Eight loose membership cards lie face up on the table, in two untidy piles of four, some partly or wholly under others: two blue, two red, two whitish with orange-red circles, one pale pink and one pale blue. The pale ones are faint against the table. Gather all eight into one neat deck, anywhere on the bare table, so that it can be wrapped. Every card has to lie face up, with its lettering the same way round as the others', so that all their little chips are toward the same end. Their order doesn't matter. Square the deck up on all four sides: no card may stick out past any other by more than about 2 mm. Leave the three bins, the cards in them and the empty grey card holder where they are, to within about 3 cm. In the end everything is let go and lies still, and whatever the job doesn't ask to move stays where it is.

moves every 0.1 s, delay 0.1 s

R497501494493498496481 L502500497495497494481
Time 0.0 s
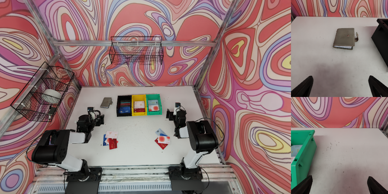C551 R560708389498532595600503501091 L413712377503546589600496499091

R494501488486497492481 L503501495490494489481
R489499478481495488489 L506499491486491485489
R485495473479494486500 L509493491486489483500
R484500468476493485500 L510493489485487482500
R487507463473493484500 L510498485482485482500
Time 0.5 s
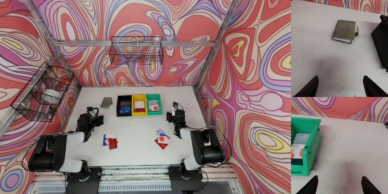C551 R556707382496548588600494507072 L415713374504557582598483507073

R489512460472493484500 L509502483481484482500
R489512458472493484500 L509501482481483483500
R489510457472492485500 L508501481481482484500
R489507457473491486500 L508499481482481484500
R490505457474490487500 L508498481482481485500
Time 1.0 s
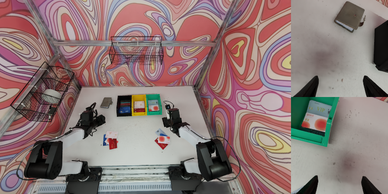C551 R548710369496573568596484524072 L419714368504573568590467530073

R490505456474490487500 L508497480482480486500
R490505455474489488500 L508497480482479487500
R490506455474488489500 L508498480482479488500
R491509455473488489500 L508500479481478489500
R490512453472487490500 L508502478480478490500
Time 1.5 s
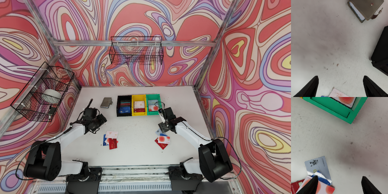C551 R541712355497590544589482543072 L423713362504584553574461556073

R488513453472486492500 L508504476479477492500
R488512455473486494500 L507503476480478493500
R493508465479489496500 L503502480484483495500
R495506471479489497500 L503502480484482496500
R496505475478487498500 L505502479483481496500
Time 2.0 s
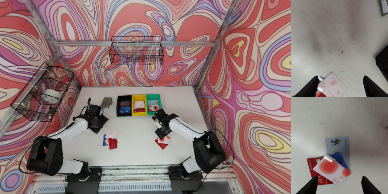C551 R536717342500599517579490560072 L426715357503593537554468578073

R496503481482469497500 L508502478481479496500
R499501484488457497500 L508502477481479496500
R501497486492459497500 L506502479484483497500
R502496489494460498500 L505502479485485498500
R502496491495461498500 L505501480486486498500
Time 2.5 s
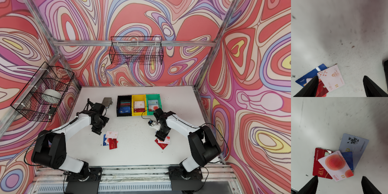C551 R534719339499600504554497584072 L428716352501598521535479592073

R501496492496461498500 L506500482487487499500
R501496492496463498500 L505500483487488499500
R501496492496474498500 L505501482485485499500
R502496493496484498500 L505501482482481499500
R502496493496491499500 L504500483484485500500
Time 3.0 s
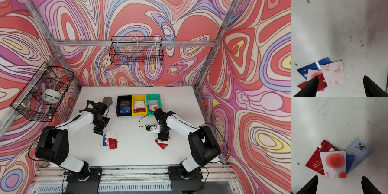C551 R534719338499600503518497598072 L430717350501599511519489598073

R502496493496495499500 L502499484488490500500
R502496493496497499500 L500498484491495500500
R502496492496497499500 L500497485492497500500
R502497493496498499500 L500497487493498500500
R502498494496499499500 L500497488494499500500
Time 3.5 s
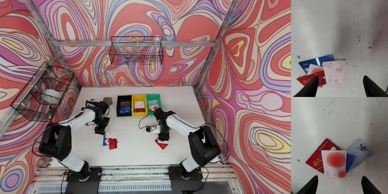C551 R534718338500600502512498599072 L431717348501600504509496599073

R501499496 L500498490495499501500
R501500497 L500499491496500501500
R500502498 L500499494497500501500
R500502499 L499500497
hold
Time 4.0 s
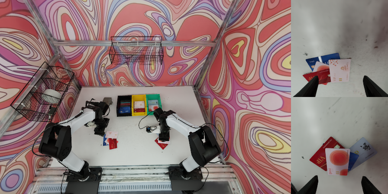C551 R535717336500600499511501599072 L431717346500600500508500600073

hold
hold
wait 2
R504509498501501500489 L505510499500500500488
R506516496501501500489 L509518498500500500488
R507518495501501500494 L510520498501500499494
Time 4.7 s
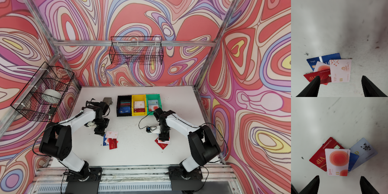C551 R535719336500600499511501599065 L432717345500600499508501600065

R507518496 L508522496
R505515500 L506520497
R505514500 L506519498
R505513500 L506518498
R505512499 L505515498
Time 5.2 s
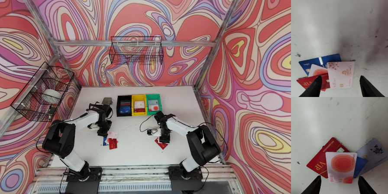C551 R536724334500600499512501599062 L435724345500600499509501600062

R504512499 L503514498
R504513499 L501514497
R504511499 L500513496
R503510499 L500512496
R504509499 L500511497
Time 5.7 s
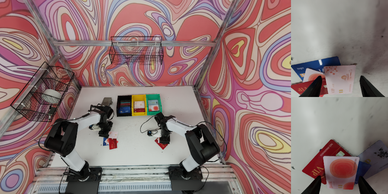C551 R536727334500600500512500599062 L436727345501600500508500600062

R504508499 L500509497
R504507498 L500508496
R504505498 L500506495
R504505498 L499506495
R504505497 L499506494
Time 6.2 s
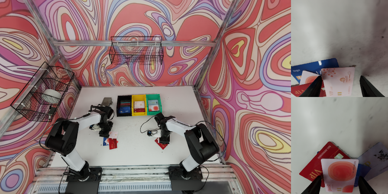C551 R536728335499600501512499599062 L436728346501600500508500600062

R505505497 L499506494
R504504497 L500504496
R502502499 L500502498
hold
hold
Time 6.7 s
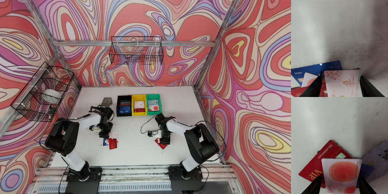C551 R537729334500600500512500599062 L435729344501600499508501600062

R501501500
R501502500
R501502500
R501502500
R501502499
R501502499
R501502499
R501502499
R501502499
R501502499
R501502499499501500489 L501501500500499500489
R501503499499501500489 L501501499500499500489
R501503499499501500493 L501501500500500500493
R501503498
R501503498
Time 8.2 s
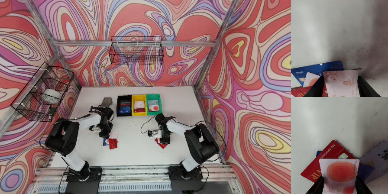C551 R537729334499600500512500599053 L435730344501600499508501600054

R501503498
R501503498 L500501502501500500507
R501503498
R501503498
R501503498
R501503498
R501503498
R501495498499500499495 L500493501
R501487498499500499507 L500485501
R501477499 L500475502
R501467500 L500466502
R505467499502502501500 L510466499502507499500
R511472496502504501500 L519471495502514499500
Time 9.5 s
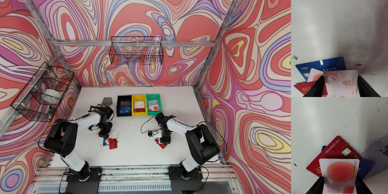C551 R538726333500600498512502599053 L436726344501600499508501600054

R520482487501505500500 L530480486501518500500
R525488481499505499500 L535484483501519500500
R527492478499504499500 L535484486502517499500
R527492479499503499500 L536483487503516499500
R527493480500503499500 L537484488503515498500
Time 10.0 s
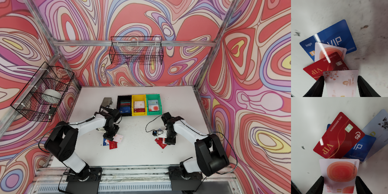C551 R546721329499600500520500598053 L448723337500600498531502595054

R526494481 L537484489503514498500
R525495481500501499500 L535486490503512499500
R522496483500501499500 L532488492502510499500
R519496484 L527491493502509500500
R516496487499500499500 L521493494501507500500
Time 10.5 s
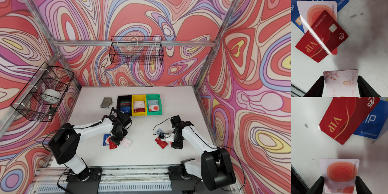C551 R555720323499600501525500597053 L463721330502600500549499587054

R513496489 L517493496501506500500
R511497491499500499500 L515492499501506500500
R509497491 L514492501501506500500
R508497492500500499500 L512492501501507500500
R507497493500501499500 L510493501501507500500
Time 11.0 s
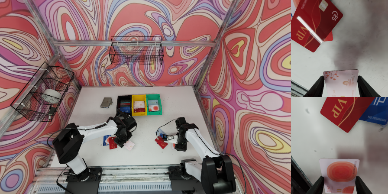C551 R560721320499600500527500596053 L470721327502600500557499582054

R507497493 L510493500501508500500
R507497493 L510493501501508500500
R506497494 L510492502502507500500
R504496495 L507492503502505500500
R502496496 L504492504502503500500
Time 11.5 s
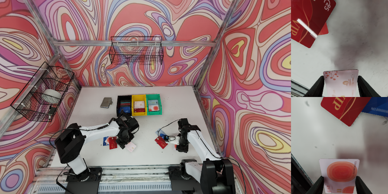C551 R562721319499600500528500596053 L472721326502600500563499578054

R502496496 L503492506
R502496497 L503492506
R502497497 L503492506
R502497498 L503492506
R501498499 L502493505
